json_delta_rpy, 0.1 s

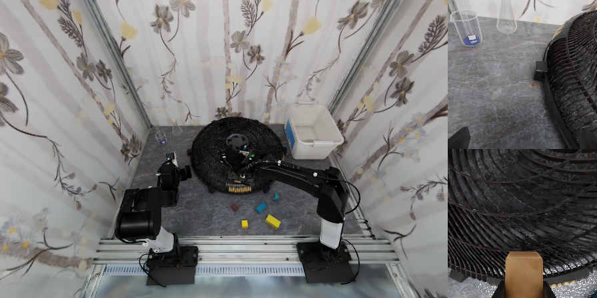R 302 20 148, 45 4 -89, -15 -98 -12, 29. L 393 320 91, 91 2 -42, 6 -100 7, 94. Camera -127 88 870, 62 0 -78, -3 -100 -2

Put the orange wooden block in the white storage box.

{"right": {"position": {"x": 29.7, "y": -27.3, "z": 6.2}, "rotation": {"roll": 0.6, "pitch": -0.8, "yaw": -1.8}, "grip": 0.00}}
